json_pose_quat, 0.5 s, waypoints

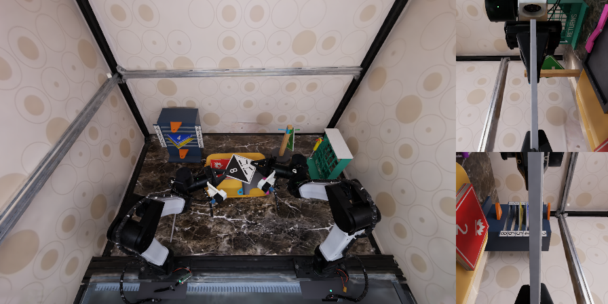R 367 -59 203, 31 95 0, -1 0 100, 5. L 323 62 202, 38 -93 1, 1 0 -100, 5. Camera -123 54 879, 64 0 -77, -1 -100 -1
{"right": {"position": [0.367, -0.059, 0.203], "rotation": [0.115, 0.111, 0.699, 0.697], "gripper": 0.005}, "left": {"position": [0.323, 0.062, 0.202], "rotation": [0.137, -0.134, 0.692, -0.696], "gripper": 0.005}}

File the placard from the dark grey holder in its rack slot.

{"right": {"position": [0.366, -0.060, 0.200], "rotation": [0.115, 0.111, 0.697, 0.698], "gripper": 0.030}, "left": {"position": [0.322, 0.061, 0.201], "rotation": [0.132, -0.131, 0.695, -0.694], "gripper": 0.000}}
